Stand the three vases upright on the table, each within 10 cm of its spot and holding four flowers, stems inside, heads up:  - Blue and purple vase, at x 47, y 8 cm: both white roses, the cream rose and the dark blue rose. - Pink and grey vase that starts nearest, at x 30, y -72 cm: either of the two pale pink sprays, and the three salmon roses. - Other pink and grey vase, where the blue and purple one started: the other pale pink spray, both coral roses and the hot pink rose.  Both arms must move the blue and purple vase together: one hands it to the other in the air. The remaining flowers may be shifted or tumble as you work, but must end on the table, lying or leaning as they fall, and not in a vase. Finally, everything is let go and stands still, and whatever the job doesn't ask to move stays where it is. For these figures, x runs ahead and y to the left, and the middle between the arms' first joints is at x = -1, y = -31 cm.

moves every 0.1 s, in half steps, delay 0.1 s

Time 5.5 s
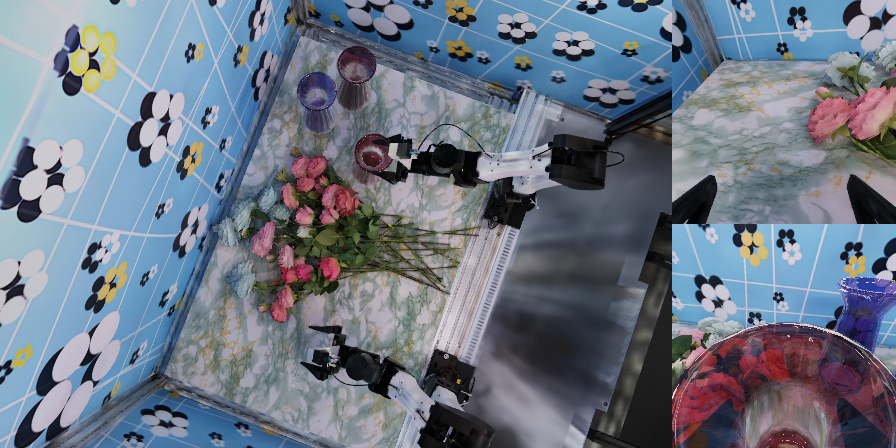C586 R525759312402516515515497599072 L484779187409536520523505597094

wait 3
R500488500
R500478500
R504462505
R512448510499504503490
R531444532500512504490
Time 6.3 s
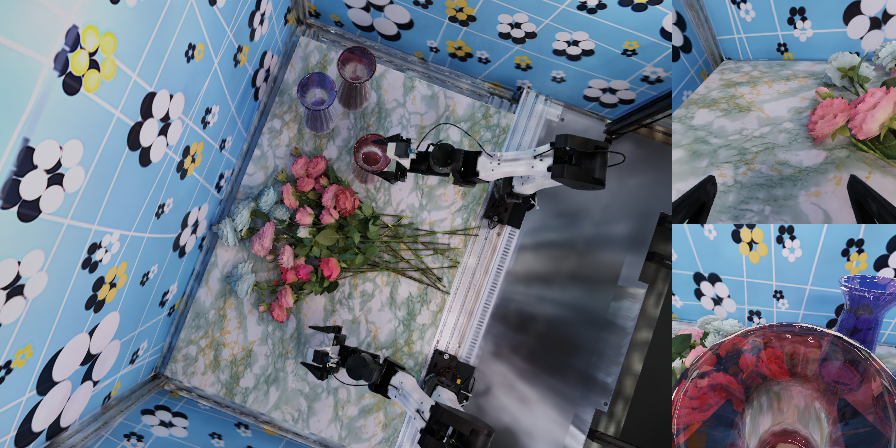C586 R525759312403519515515497599072 L484779187409536520523505597094

R542442551502520508490
R553442572502526513490
R559444580503530516490
R553446568505526520490
